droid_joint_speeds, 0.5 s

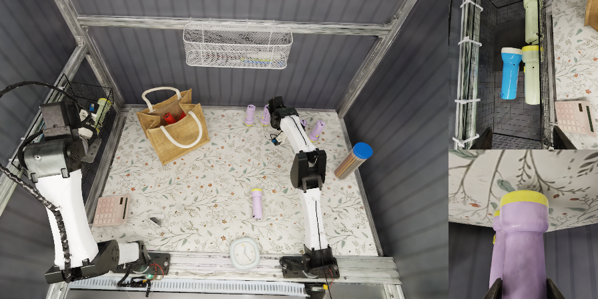R joints 10 148 138 -62 50 -116, 566 -329 97, 32 -72 -62, 89 45 -5, 36. L joints 12 79 117 -86 -22 32, 263 424 407, 54 49 -69, -2 -81 -59, 53. Camera -98 6 968, 53 1 -85, 2 -100 0

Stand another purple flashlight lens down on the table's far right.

[0.00, 0.02, -0.06, 0.07, 0.00, 0.00, 1.00, 0.00, 0.00, 0.00, 0.00, 0.00, 0.00, 0.41]
